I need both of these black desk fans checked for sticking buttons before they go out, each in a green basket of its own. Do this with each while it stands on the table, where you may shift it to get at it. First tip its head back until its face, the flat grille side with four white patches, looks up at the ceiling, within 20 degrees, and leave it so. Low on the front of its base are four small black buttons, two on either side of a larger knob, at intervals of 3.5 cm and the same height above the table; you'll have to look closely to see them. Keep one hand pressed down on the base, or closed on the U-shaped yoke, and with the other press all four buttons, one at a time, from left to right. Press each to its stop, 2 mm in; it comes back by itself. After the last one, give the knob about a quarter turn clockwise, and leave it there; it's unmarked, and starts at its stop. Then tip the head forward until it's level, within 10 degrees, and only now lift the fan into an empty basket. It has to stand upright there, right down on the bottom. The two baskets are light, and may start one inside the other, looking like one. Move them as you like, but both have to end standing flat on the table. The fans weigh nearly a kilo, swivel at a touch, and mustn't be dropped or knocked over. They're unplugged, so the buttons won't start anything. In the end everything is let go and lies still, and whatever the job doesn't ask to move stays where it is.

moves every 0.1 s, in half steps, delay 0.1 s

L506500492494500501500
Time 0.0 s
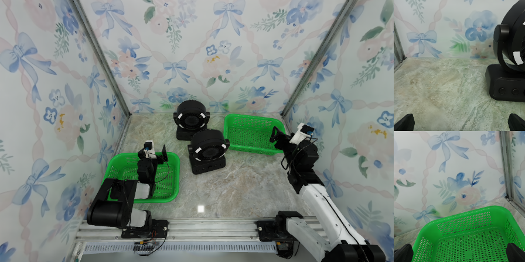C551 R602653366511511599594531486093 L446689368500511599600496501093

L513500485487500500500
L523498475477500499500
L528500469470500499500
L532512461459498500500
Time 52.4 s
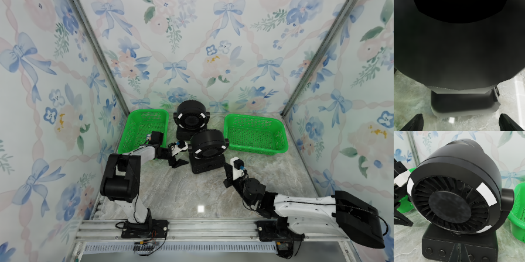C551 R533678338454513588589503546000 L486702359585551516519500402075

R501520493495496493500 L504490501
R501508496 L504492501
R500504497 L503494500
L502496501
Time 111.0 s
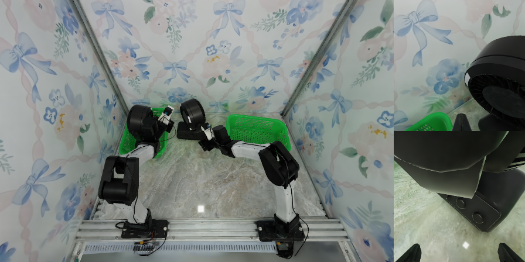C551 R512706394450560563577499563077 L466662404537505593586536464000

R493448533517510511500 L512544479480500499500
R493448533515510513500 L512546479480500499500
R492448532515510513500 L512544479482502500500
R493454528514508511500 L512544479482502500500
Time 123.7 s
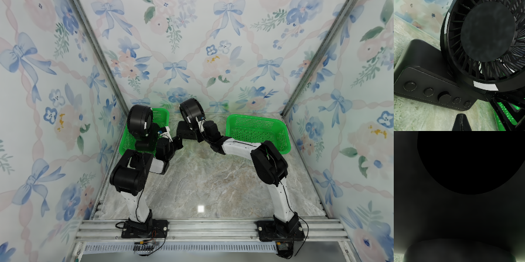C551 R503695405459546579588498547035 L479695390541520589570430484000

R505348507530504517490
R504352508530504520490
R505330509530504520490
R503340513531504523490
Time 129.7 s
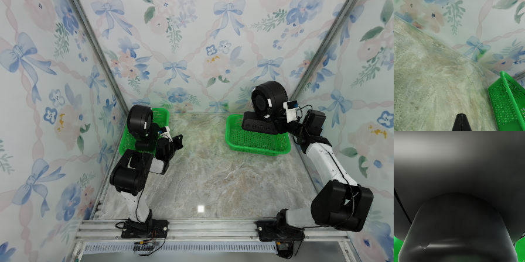C551 R599655390467536587594501535035 L479695390541520589570430484000

R495476506511496499490
R498474506513498497490
R499476507513498497490
R502476507513500497490
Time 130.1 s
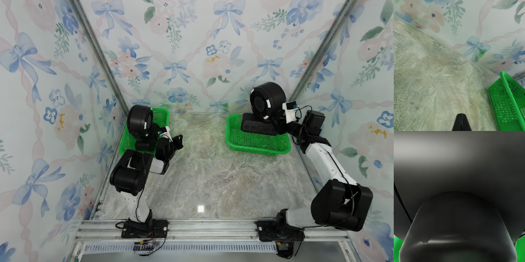C551 R598655389465536587593502537035 L479695390541520589570430484000

R504476508511500496490
R504476508511500496490
R504476508511500496490
R504476508510502498490
R504476508511502499490
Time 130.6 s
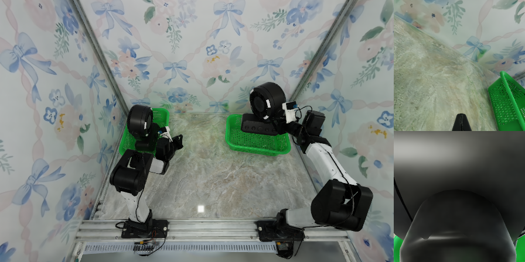C551 R598655389465536586593501537035 L479695390541520589570430484000

R502476507511502499490
R502494510513502497490
R502514510514502496490
R504538511514502496490
R504558511514504496490
R504568511514504496490
R506568515517504496490
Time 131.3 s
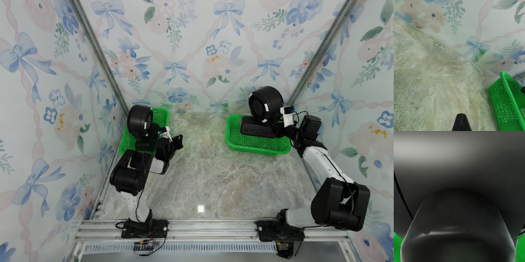C551 R598663389465535587593501537035 L479695390541520589570430484000

R507564516518504494490
R506556518519506492490
R506540518522506492490
R507530516522506492490
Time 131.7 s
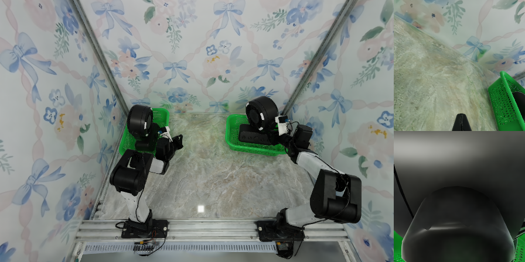C551 R598678389465536587593501537035 L479695390541520589570430484000

R509520518521506494490
R507516514519504495490
R506518508519504495490
R506524502518504497490
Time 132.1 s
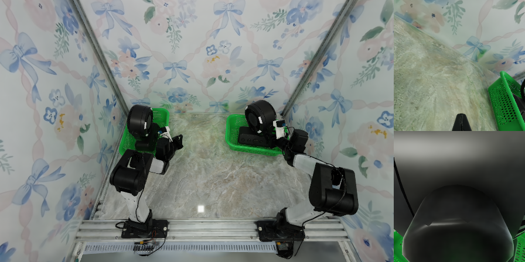C551 R599684390466533588593499536035 L479695390541520589570430484000

R505532494518502500490
R507538488519502502490
R510542482520502504490
R509548476516504506490
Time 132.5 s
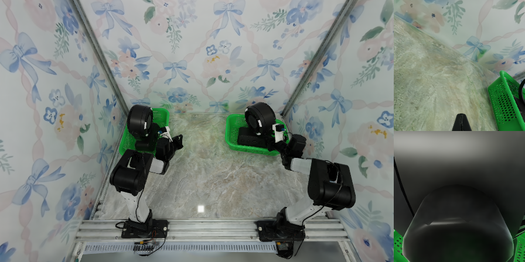C551 R599689389465527590593497537035 L479695390541520589570430484000

R508548475513504506490
R507550472509504505490
R505542478505504504490
R504536483
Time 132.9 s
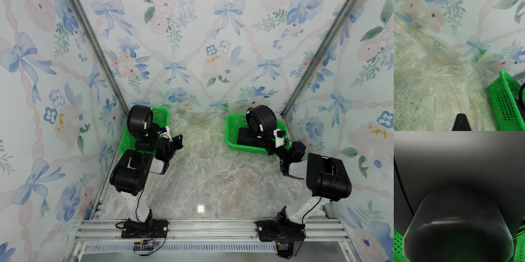C551 R600692387464517592593496537035 L479695390541520589570430484000

R501532486496506502490
R500530487494506501490
R500530487494506501490
R500530487494506501490
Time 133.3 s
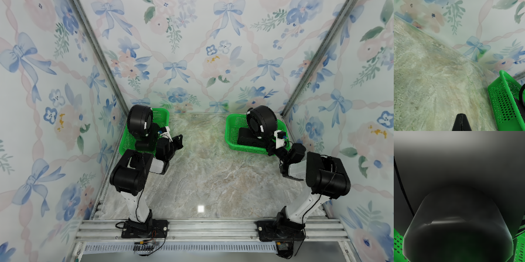C551 R600693386464516592593497537035 L479695390541520589570430484000

R502530488494504501490
R504528493493504499490
R502526494493504499490
R501524496493502499490
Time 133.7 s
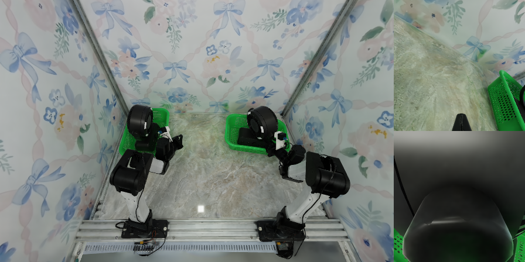C551 R600693386465514593593497536035 L479695390541520589570430484000

R501510498493502499490
R502496501491502498490
R502496501491502498525
R502496501491502498525
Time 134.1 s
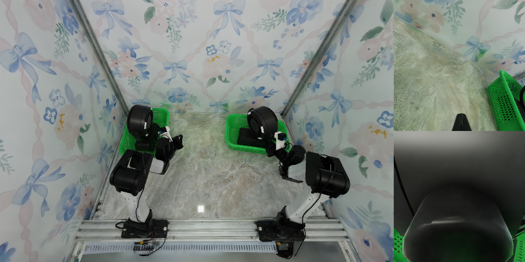C551 R601693385465514593594497535035 L479695390541520589570430484000

R500496503494502498522
R500508503489502504500
R500512503488502505500
R500512503486502507500
